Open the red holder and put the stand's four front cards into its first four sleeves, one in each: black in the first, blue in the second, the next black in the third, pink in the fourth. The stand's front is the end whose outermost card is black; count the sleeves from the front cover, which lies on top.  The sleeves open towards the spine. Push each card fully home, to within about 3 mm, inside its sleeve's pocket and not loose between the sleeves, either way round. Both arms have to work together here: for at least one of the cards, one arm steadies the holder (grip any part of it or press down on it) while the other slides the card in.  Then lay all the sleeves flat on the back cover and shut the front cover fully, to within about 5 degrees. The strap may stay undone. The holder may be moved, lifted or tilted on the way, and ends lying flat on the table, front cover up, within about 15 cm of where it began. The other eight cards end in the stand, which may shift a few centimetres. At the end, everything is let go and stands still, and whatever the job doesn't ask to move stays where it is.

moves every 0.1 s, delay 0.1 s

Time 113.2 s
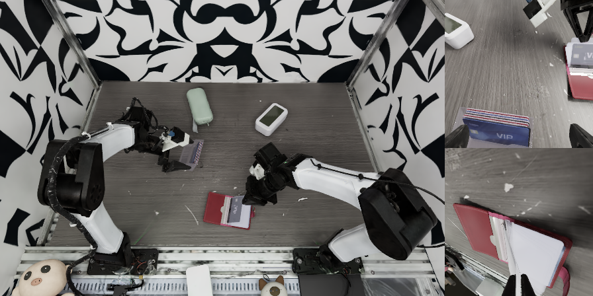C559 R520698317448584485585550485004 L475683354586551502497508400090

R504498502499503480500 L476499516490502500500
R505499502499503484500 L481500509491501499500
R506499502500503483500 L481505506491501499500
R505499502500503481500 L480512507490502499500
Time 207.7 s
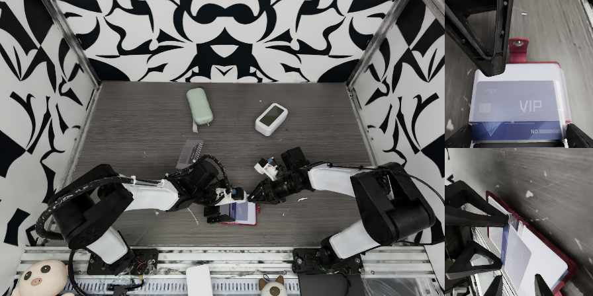C559 R527700319420557483556582514028 L512702316573568498494503400084

R503484501492500517500 L496498494498502491500
R501486501494500514500 L494502493497502494500
R497490502489502513500 L488509490496501494500
R495494503485504512500 L483513489494500494500
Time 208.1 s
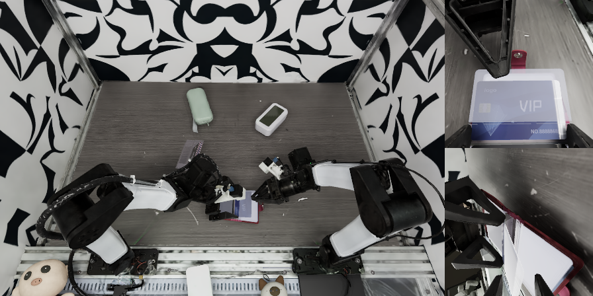C559 R529698320414548482546588510028 L514698317582558498493507401084

R495497504484505511500 L481517489493499495500
R494496503488504505500 L483518489493500496500
R493495502492502500500 L485517488493500495500
R492496500494501495500 L484518487493500495500
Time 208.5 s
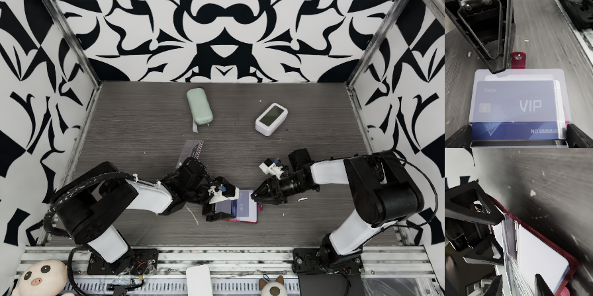C559 R528699321411542481543590499028 L512699317587550498495506400084

R493496500496501494500 L484517487493500497500
R495495502498501495500 L487514488494500499500
R497496503498501498500 L490511490495501501500
R498497503 L490513489494501503500
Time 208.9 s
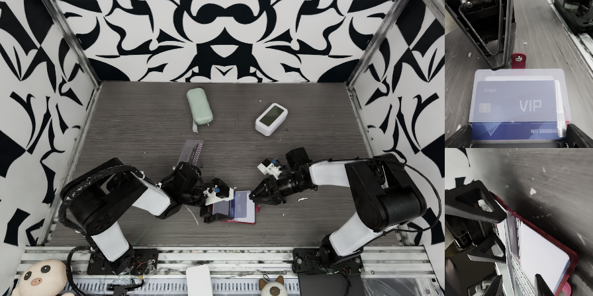C559 R527698320413546481547588497028 L511699317590543498495506400084

R498497502 L488516489493500505500
R498497502 L488518489493500506500
R498498501 L489517489494500506500
L491514491495500505500
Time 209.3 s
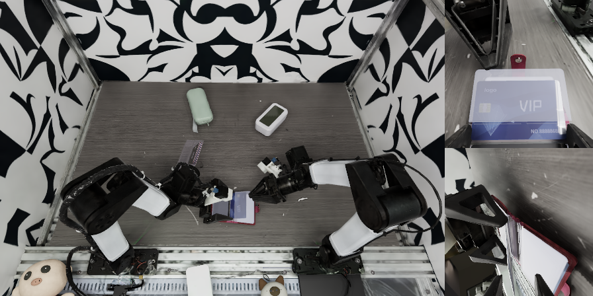C559 R527698321413546481547588497028 L509701316590544497494503400084

R499501498 L494509494496500503500
R500501498 L497504498
L498502499
hold
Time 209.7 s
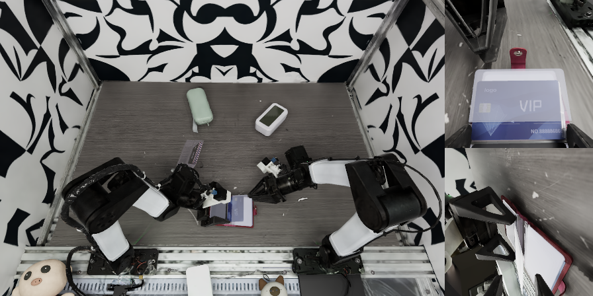C559 R526697321413546481547588496028 L508703314588547495495500400084

hold
hold
hold
hold
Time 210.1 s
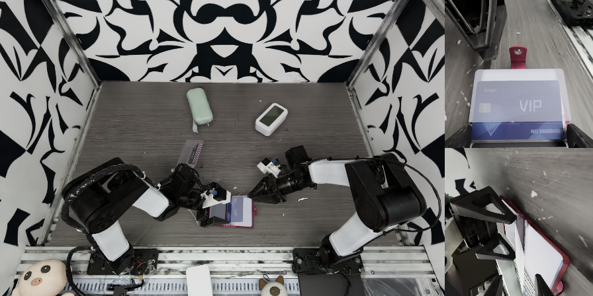C559 R526698321413546480548588495028 L507703314588547495494499400084

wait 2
R496502499
R493505499500499501500
R494505499
R494506498
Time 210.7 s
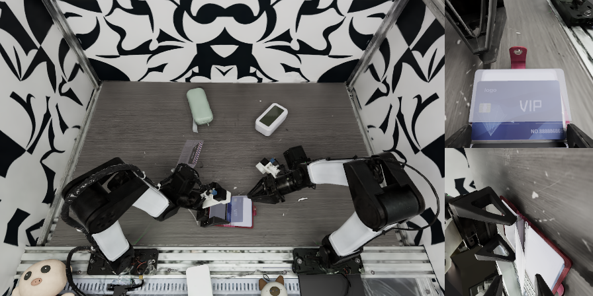C559 R525699321414546479548588495028 L507703314588547494494499400084

R493504498
R494504497
R494505496
R495505497
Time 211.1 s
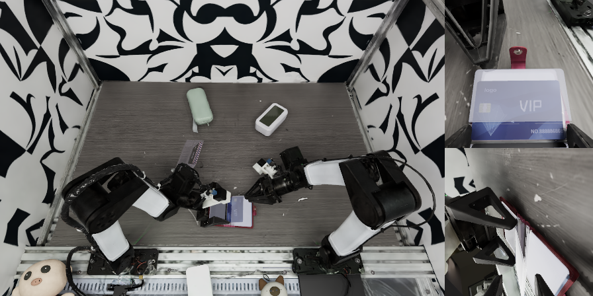C559 R523699321413545479547588496028 L507703314588547494494499400084

R494505497
R495506497
R497505497
R499505498
